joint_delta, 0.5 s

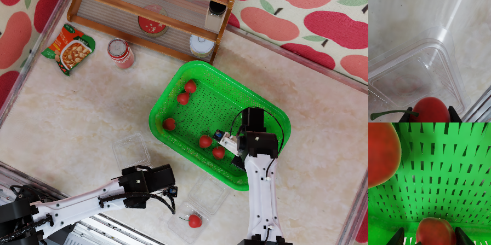R joints 20 134 109 -73 10 -62, 404 -187 32, -6 -21 -98, 99 -12 -4, 56. L joints -48 105 67 -61 10 20, 166 77 40, -24 0 -97, -90 -38 22, 37. Camera 335 -3 966, 9 4 -100, 43 -90 0

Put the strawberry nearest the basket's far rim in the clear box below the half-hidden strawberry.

R499499498523504506499 L497510491528508492515
